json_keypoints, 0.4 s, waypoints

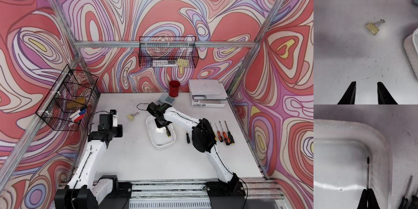R 388 6 68, 32 -18 -93, 24 -94 26, 2. L 296 296 164, 63 -1 -78, -1 -100 1, 31. Camera -129 68 898, 64 -1 -77, -1 -100 0
{"right": {"points": [349.9, 27.3, 180.0, 385.8, 16.1, 65.5, 391.1, -4.7, 71.3]}, "left": {"points": [220.4, 297.6, 257.7, 295.6, 270.8, 164.6, 296.2, 321.5, 164.3]}}

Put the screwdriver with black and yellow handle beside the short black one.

{"right": {"points": [349.8, -6.8, 245.5, 388.7, 2.4, 131.9, 392.4, -17.2, 133.4]}, "left": {"points": [220.0, 296.6, 257.3, 295.8, 270.7, 164.5, 296.1, 320.9, 164.4]}}
